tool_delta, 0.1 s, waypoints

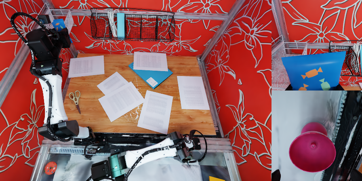R -75 788 -9, -8 100 0, -15 -1 99, 95. L -354 436 559, -6 7 100, 100 0 6, 53. Camera 939, 1 88 47, 100 -2 0

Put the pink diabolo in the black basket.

R502495534499495501500 L537459524505505501489
